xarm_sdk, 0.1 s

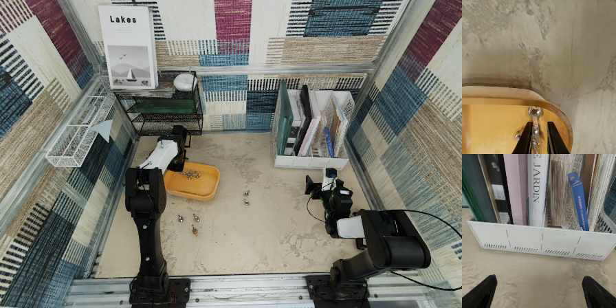R 377 -316 110, 97 -2 -22, -1 -100 3, 89. L 484 302 68, 24 23 -94, 97 -12 22, 17. Camera -106 52 891, 62 0 -78, -2 -100 -1
right.set_servo_cartesian([376.9, -316.1, 110.2, 171.4, -76.9, 7.9])
right.set_gripper_position(850)
left.set_servo_cartesian([483.7, 301.8, 68.1, 166.8, -14.4, 86.2])
left.set_gripper_position(164)

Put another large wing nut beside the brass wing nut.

right.set_servo_cartesian([376.9, -316.1, 110.3, 171.4, -76.9, 7.8])
left.set_servo_cartesian([487.0, 302.7, 44.2, 166.4, -14.3, 85.7])
left.set_gripper_position(168)
